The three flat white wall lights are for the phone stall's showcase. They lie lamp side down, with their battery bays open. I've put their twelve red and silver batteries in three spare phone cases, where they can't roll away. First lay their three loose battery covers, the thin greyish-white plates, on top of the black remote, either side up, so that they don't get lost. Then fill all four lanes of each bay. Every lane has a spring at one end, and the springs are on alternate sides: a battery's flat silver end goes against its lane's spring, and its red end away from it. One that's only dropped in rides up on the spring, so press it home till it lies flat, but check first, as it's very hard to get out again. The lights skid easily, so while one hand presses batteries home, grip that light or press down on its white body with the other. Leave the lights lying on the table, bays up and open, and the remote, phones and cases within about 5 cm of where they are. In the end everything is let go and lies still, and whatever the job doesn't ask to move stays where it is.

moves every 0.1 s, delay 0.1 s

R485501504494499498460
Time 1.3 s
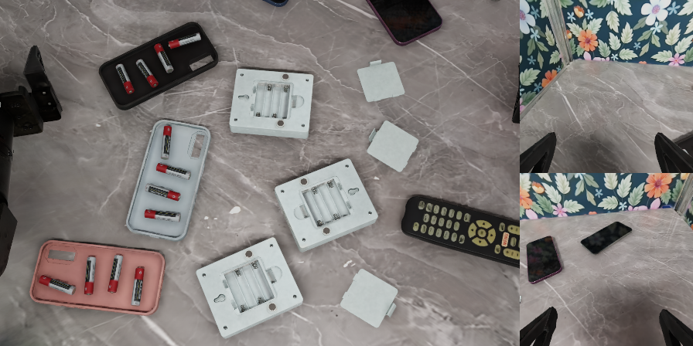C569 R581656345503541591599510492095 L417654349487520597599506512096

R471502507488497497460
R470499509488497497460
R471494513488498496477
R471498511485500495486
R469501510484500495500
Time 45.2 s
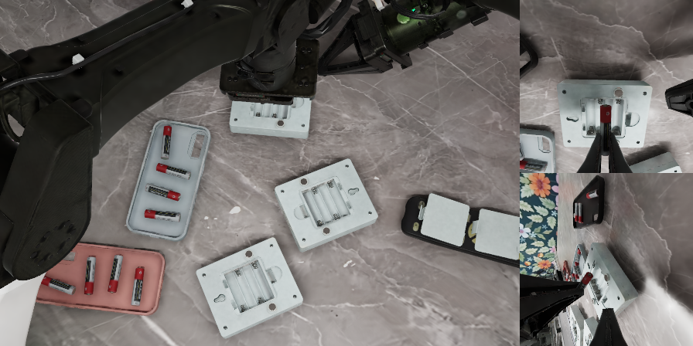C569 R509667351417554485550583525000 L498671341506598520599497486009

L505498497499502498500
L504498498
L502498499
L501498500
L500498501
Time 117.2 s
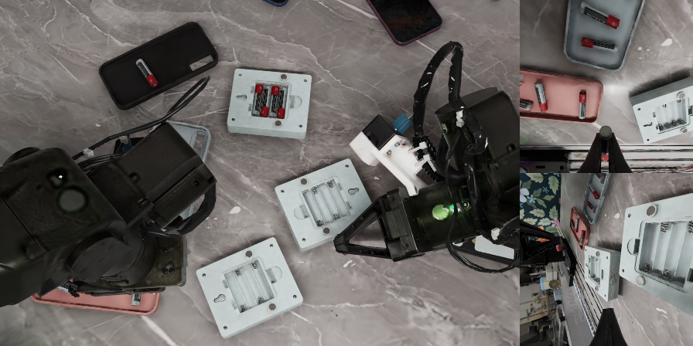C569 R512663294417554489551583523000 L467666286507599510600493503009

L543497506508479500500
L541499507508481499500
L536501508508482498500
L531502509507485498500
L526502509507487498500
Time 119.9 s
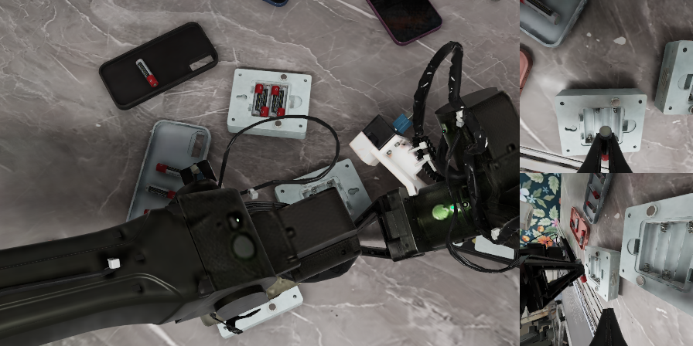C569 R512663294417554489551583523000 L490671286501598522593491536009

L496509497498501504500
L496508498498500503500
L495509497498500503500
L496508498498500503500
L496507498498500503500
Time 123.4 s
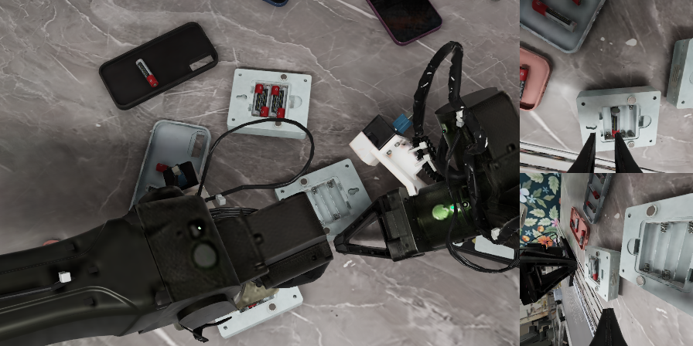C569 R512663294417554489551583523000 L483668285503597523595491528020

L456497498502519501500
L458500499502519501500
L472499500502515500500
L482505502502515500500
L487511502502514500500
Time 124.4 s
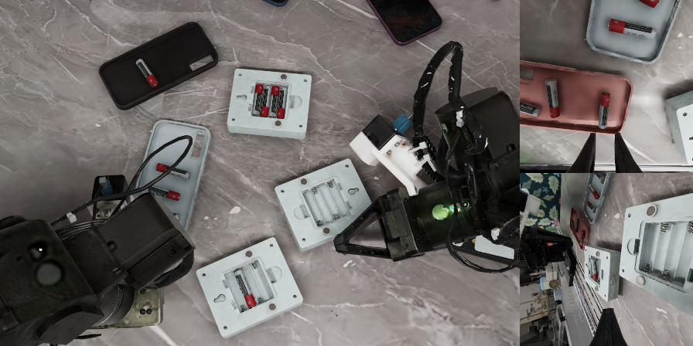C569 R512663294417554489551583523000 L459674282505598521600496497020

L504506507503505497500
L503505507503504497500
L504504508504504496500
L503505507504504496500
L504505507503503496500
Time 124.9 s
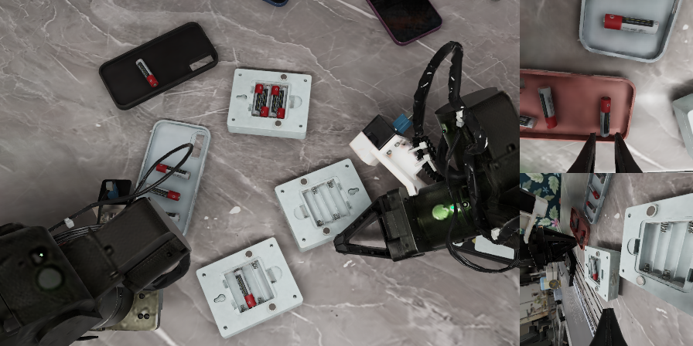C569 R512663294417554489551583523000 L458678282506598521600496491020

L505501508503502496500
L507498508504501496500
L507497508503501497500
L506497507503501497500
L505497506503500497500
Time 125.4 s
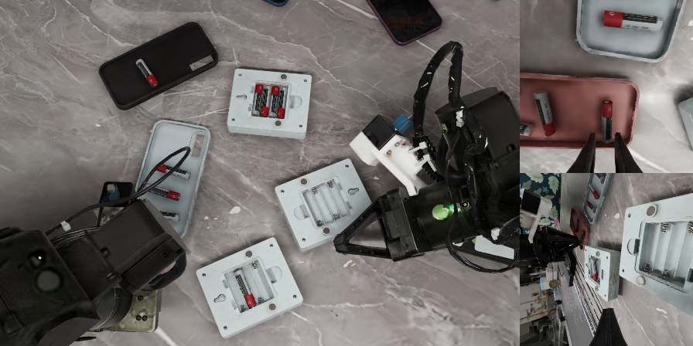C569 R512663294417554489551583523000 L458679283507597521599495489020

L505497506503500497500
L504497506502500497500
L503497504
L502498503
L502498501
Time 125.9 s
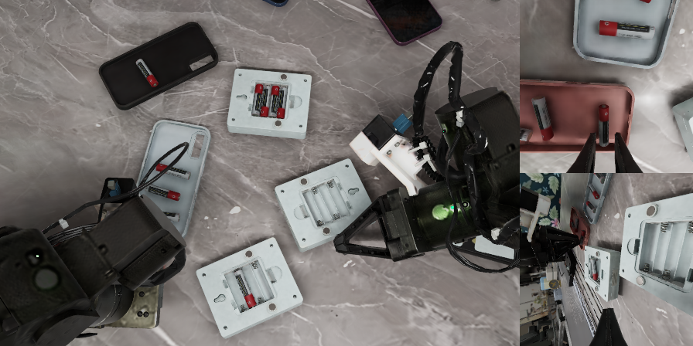C569 R512663294417554489551583523000 L459679284509597523599493489020

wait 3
L499505499498500503500
L497510497495500507500
L496514496493500509500
L497513496493500509500
L501508499495500507500
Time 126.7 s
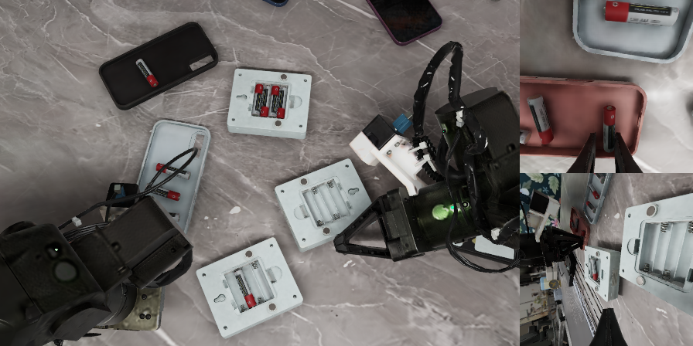C569 R512663294417554489551583523000 L457682282503598518599499489020

L501508498495501506500
L498508497496500505486
L497508496497500504486
L495507496498500504494
L493507496498500505500
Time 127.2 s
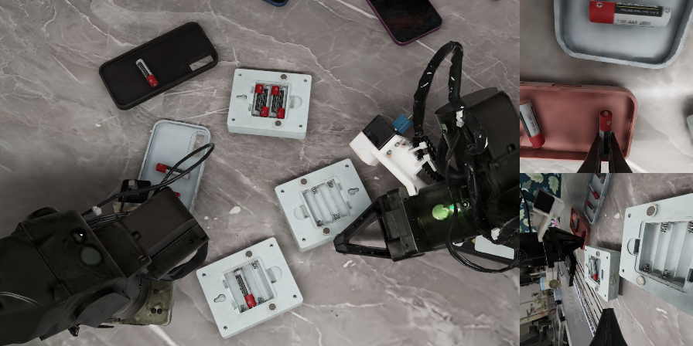C569 R512663294417554489551583523000 L459683283501599514599500488009

L492507496498500505500
L492507496498500505500
L495497498504500498500
L498488501509499492500
L500476501508496489500
L503466501506494490500
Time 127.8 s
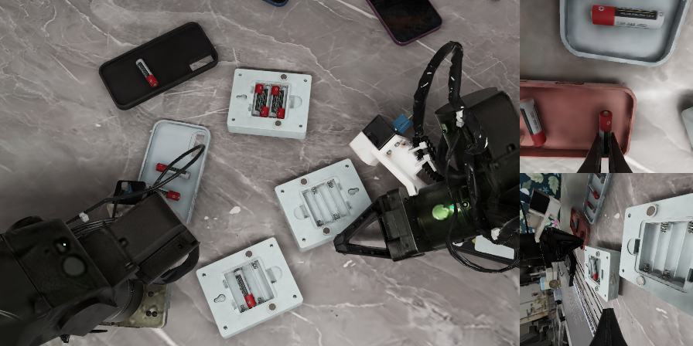C569 R512663294417554489551583523000 L460680283508598519599495488009

L509462496496488494500
L517456493488483496500
L530467493485481497500
L535483491484481499500
L536498488483482501500
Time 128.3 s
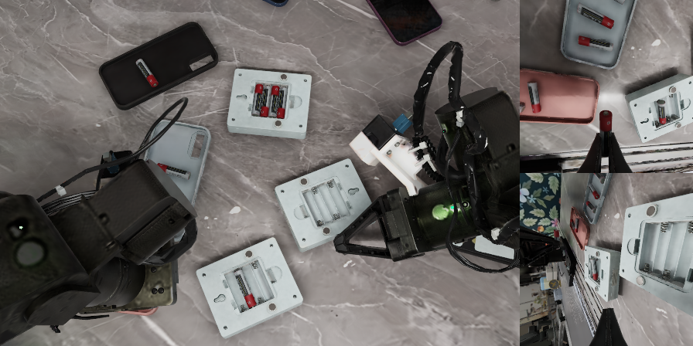C569 R512663294417554489551583523000 L468665285516597519599483502009

L536503490485482501500
L536501494488483500500
L533501495490485499500
L528501496492487499500
L521501496494489499500
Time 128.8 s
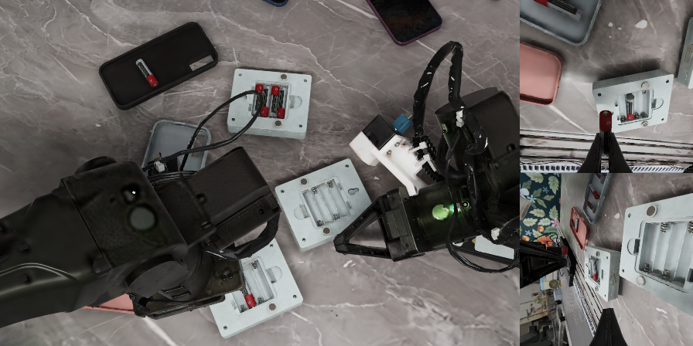C569 R512663294417554489551583523000 L481666282513599505597487521009

L517504497494491500500
L513506497495492500500
L512507498495494500500
L511506498496495500500
L511506498496495500500
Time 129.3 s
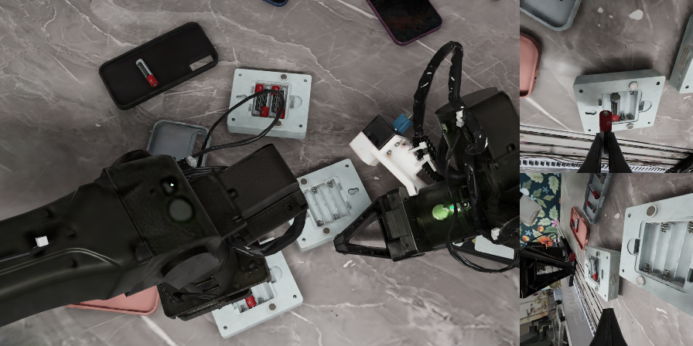C569 R512663294417554489551583523000 L486668282513599501594487531009

L511506498497495500500
L511506498497496500500
L509504498497497500500
L507502498498498501500
L505500498
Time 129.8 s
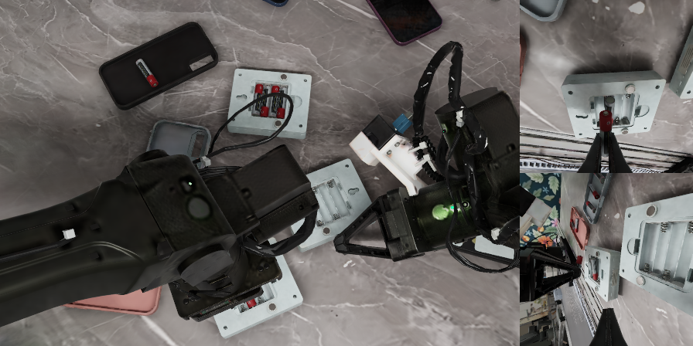C569 R512663294417554489551583523000 L488671281514599499593487534009

L504500498
L503500497
L503500497
L502500498
L500501498
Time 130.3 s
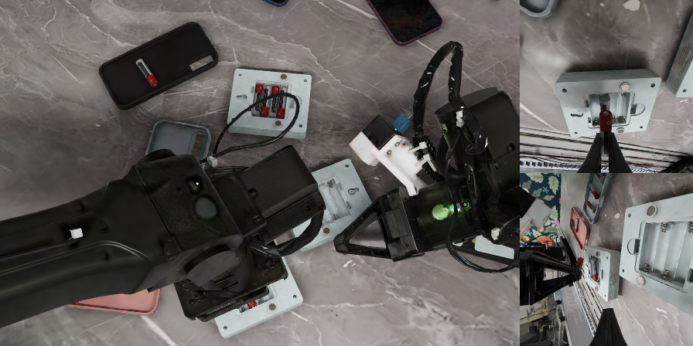C569 R512663294417554489551583523000 L490671281514599499593487535009

L498501498
L497501498
L498500499
hold
hold
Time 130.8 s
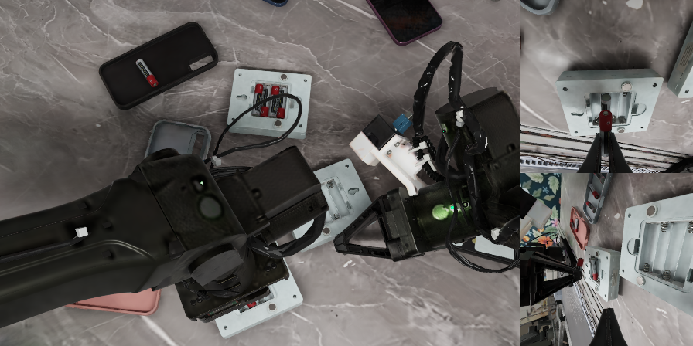C569 R512663294417554489551583523000 L489671281513599499593489536009

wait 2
L498504500499500501500
L496507500498499503500
L495510500498499504500
L495510500498499504500
L495509500498499503500
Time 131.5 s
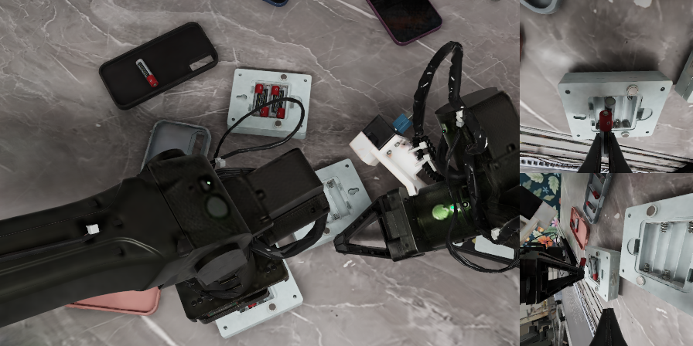C569 R512663294417554489551583523000 L489673281510599497593492536009

L495509500498499503500
L495508500498499503500
L496507500499499503500
L496506500
L497504501
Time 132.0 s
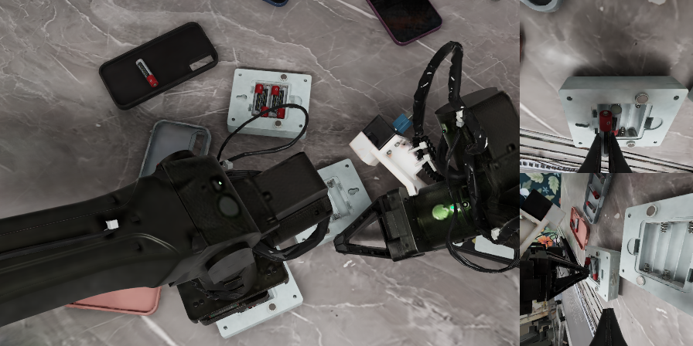C569 R512663294417554489551583523000 L488675280507600495593495536009

L497504500
L497504500
L497503500
L497503500
L497504500
L497503500
L497503500
L497503500
L498502500
L498501501
hold
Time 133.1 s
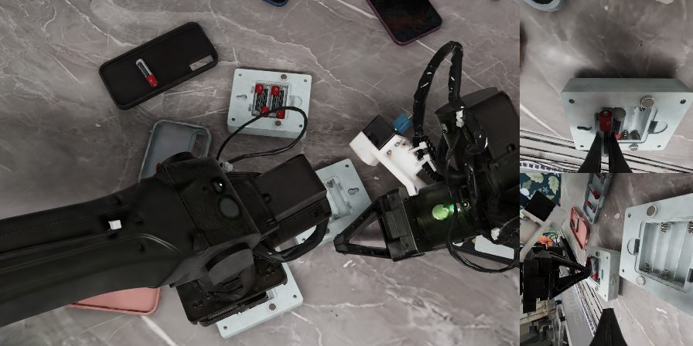C569 R512663294417554489551583523000 L487676280506600495593496537009

hold
hold
hold
L500500500500501500506
L500500500500501500506
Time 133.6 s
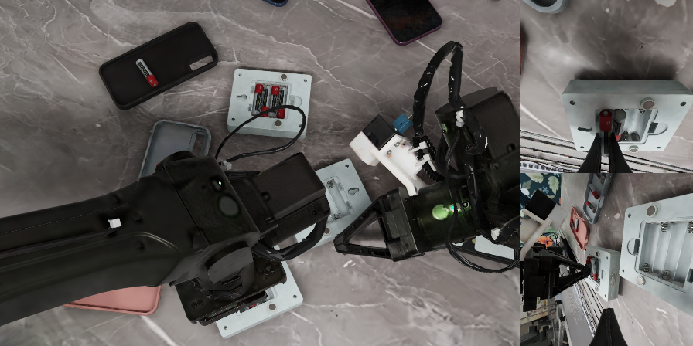C569 R512663294417554489551583523000 L487676280506600495593496537009

hold
hold
hold
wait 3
L498486502502502497500
L496473503505503494500
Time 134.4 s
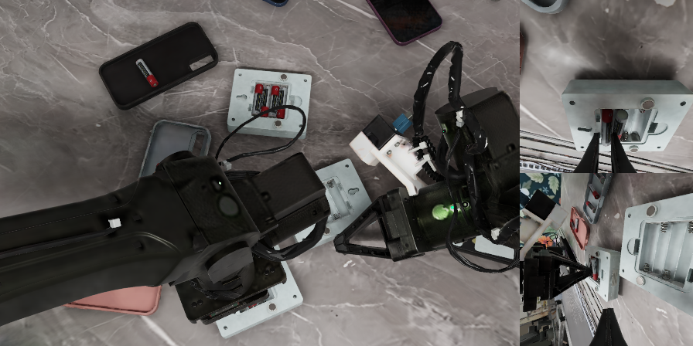C569 R512663294417554489551583523000 L487676280506600495593496537013

L482471505505506494507
L468473507505509496507
L456482507504511500500
L465491503502510502500
L466495503502511502500
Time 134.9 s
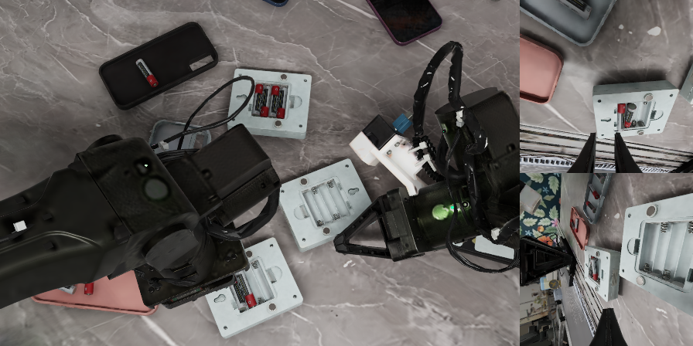C569 R512663294417554489551583523000 L479668284511599499594489531020

L464497505503512502500
L456497508504512502500
L466496506504511501500
L467497506504513501500
L465498507503514501500
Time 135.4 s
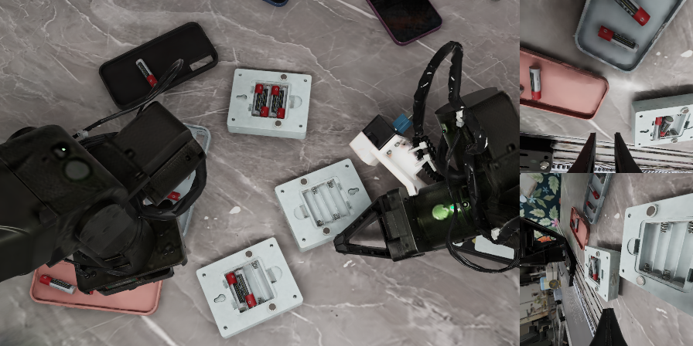C569 R512663294417554489551583523000 L464668287509600500597491522020

L457499509503514502500
L468498506503512502500
L475505504504514502500
L480511503503514502500
L480514505504512501500
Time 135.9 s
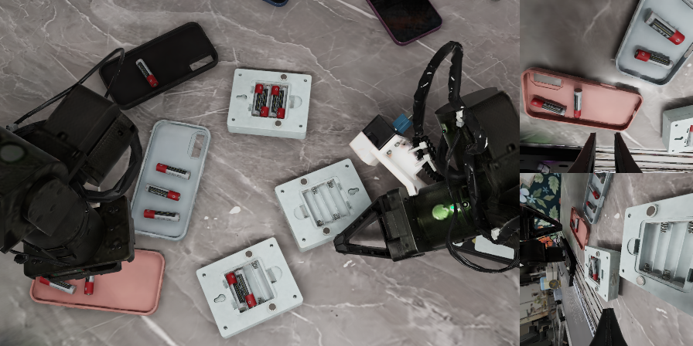C569 R512663294417554489551583523000 L452670289508600500599493511020

L483511509505510500500
L492505510506508500500
L496504509506507500500
L499505508505506500500
L498507507505504500500
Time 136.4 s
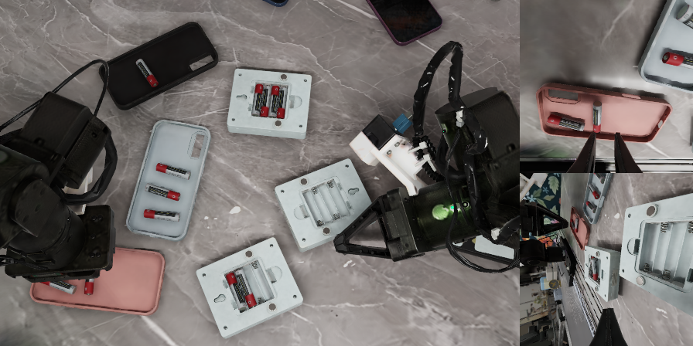C569 R512663294417554489551583523000 L446674289506600500600494502020

L497508507504503500500
L497508507504503500500
L498508507504503500500
L498508507504503500500
L499505507503502500500
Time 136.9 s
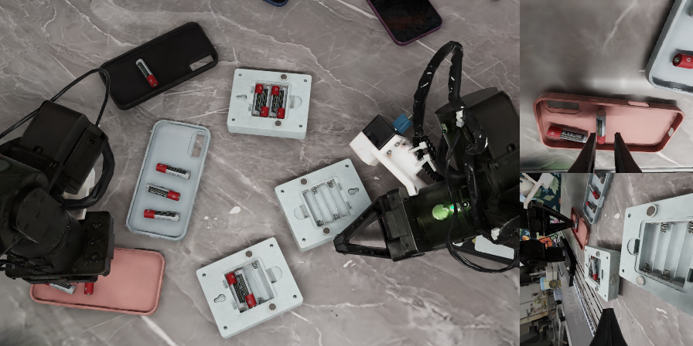C569 R512663294417554489551583523000 L445678290506600501600494498020

L499502507503501500500
L500500506503501500500
L500499505
L500499505
L500499504
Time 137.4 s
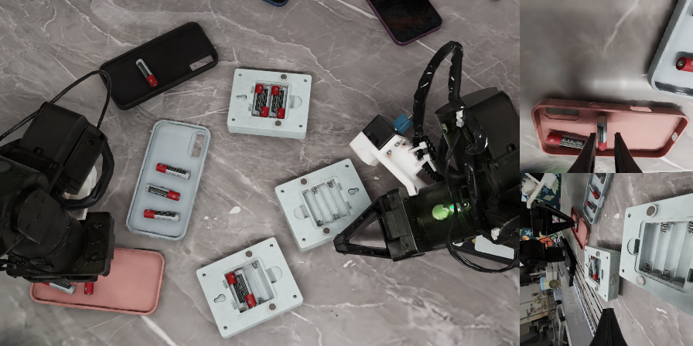C569 R512663294417554489551583523000 L445679290507600502600493496020

L500499504
L500499503
hold
hold
hold
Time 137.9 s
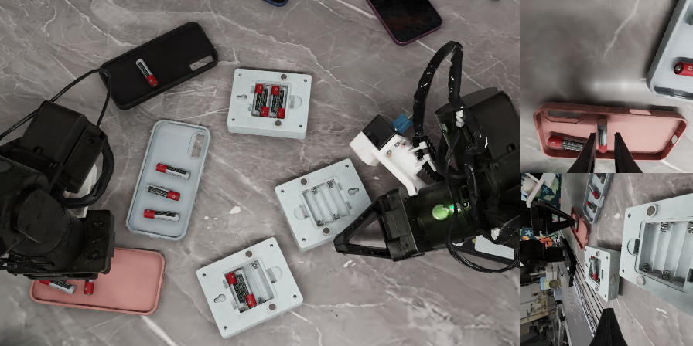C569 R512663294417554489551583523000 L445679291506600504600494496020

hold
L500504498497500501500
L499510496493500503500
L498514495490500504500
L498515495489500504500
L500511499492500503500
L501508502494499502500
L501508501495499502487
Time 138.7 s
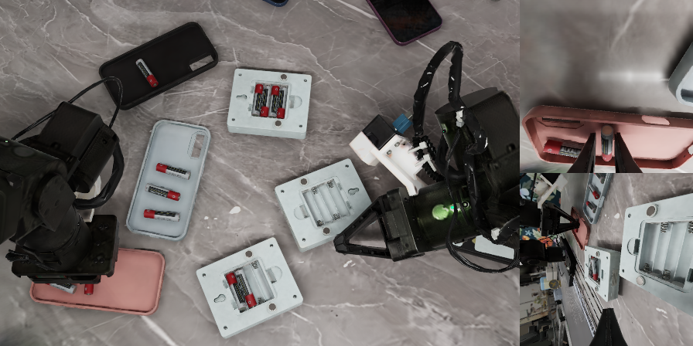C569 R512663294417554489551583523000 L444683289501600492600498496020

L501508501497499501487
L499508501498500501493
L498508500
L498508500
L498508500
L499499503506499499500
L501489507513500496500
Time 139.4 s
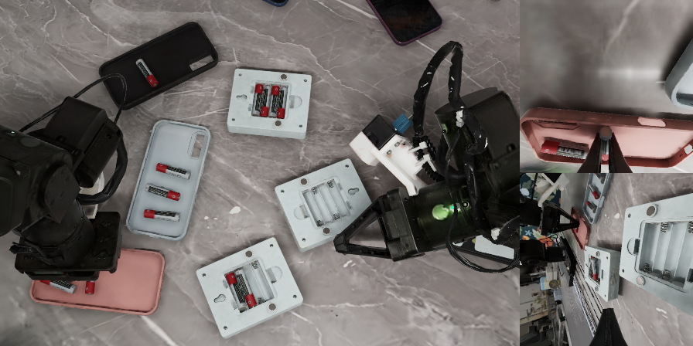C569 R512663294417554489551583523000 L444683289502600490600498496009

L503478507516498496500
L506468507515497496500
L514460500509492498500
L522453492504488500500
L533462493502486500500
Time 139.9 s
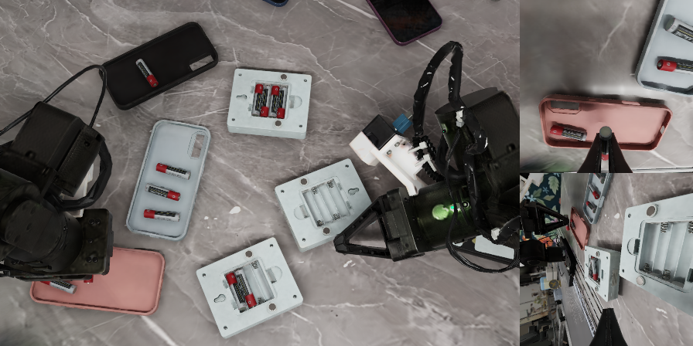C569 R512663294417554489551583523000 L447673291508599509600493497009

L538476494501484501500
L538490493499483502500
L539496496499482502500
L542496501502482500500
L544496504503483499500
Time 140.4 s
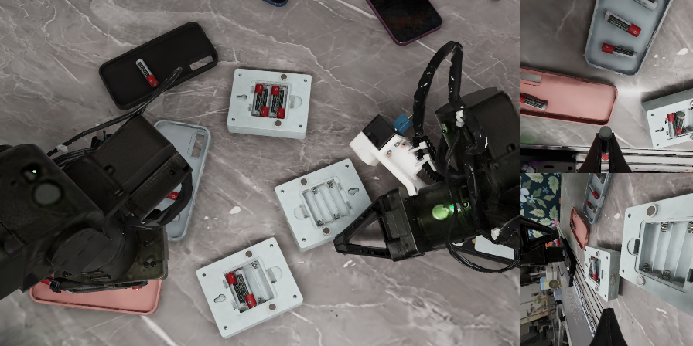C569 R512663294417554489551583523000 L462665288505599511600494507009

L547497505504483499500
L549497505505484499500
L549497505505484498500
L534497505504487498500
L529500505503488498500
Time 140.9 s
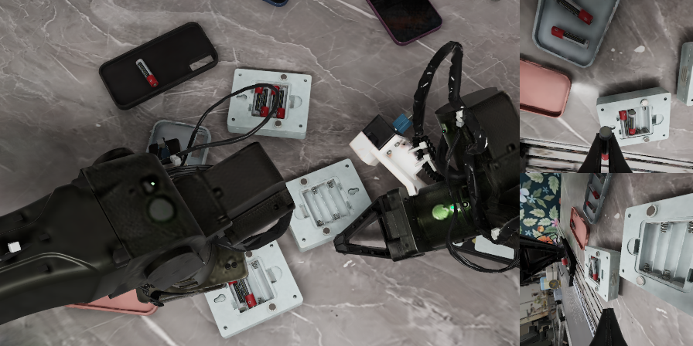C569 R512663294417554489551583523000 L480665287504599515598493520009

L526502503503489499500
L528503503503490500500
L528503502503492499500
L522501503502493499500
L516503503502494499500
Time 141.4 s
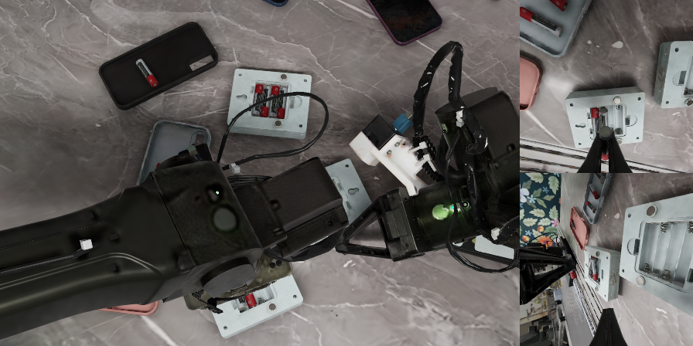C569 R512663294417554489551583523000 L489667287503598518595492529009

L514505502502495500500
L513506501502496500500
L513506501502496500500
L513505502502496499500
L513505502502496499500
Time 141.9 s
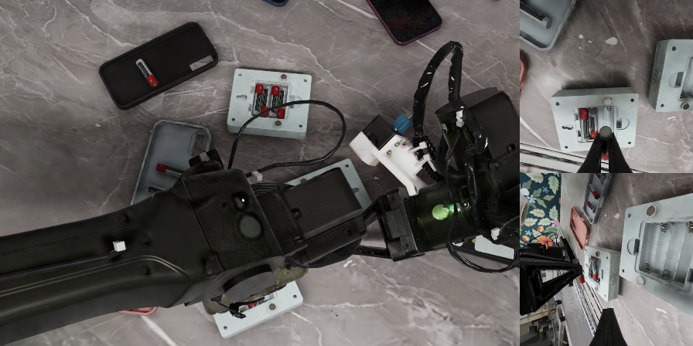C569 R512663294417554489551583523000 L492669287502598519594492533009

L512504502501497499500
L509503502
L508501502
L507499502
L506499501
